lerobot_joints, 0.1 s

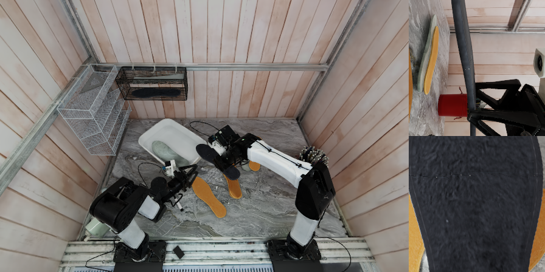R joints 40 104 88 -52 0 -2, 330 -32 155, 29 25 -92, 66 -75 0, 61. L joints -26 95 11 84 22 -90, 291 90 153, 67 -74 -1, 2 0 100, 55. Camera -122 49 892, 64 0 -77, -1 -100 0
{"right_j1.pos": 39.9, "right_j2.pos": 104.0, "right_j3.pos": 88.5, "right_j4.pos": -51.9, "right_j5.pos": 0.2, "right_j6.pos": -1.6, "right_grip.pos": 64, "left_j1.pos": -26.1, "left_j2.pos": 95.0, "left_j3.pos": 10.8, "left_j4.pos": 83.5, "left_j5.pos": 21.9, "left_j6.pos": -90.1, "left_grip.pos": 58}

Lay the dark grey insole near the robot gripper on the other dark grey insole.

{"right_j1.pos": 39.9, "right_j2.pos": 104.2, "right_j3.pos": 88.3, "right_j4.pos": -51.7, "right_j5.pos": 0.1, "right_j6.pos": -1.9, "right_grip.pos": 21, "left_j1.pos": -26.4, "left_j2.pos": 95.7, "left_j3.pos": 11.4, "left_j4.pos": 83.6, "left_j5.pos": 21.6, "left_j6.pos": -90.1, "left_grip.pos": 57}
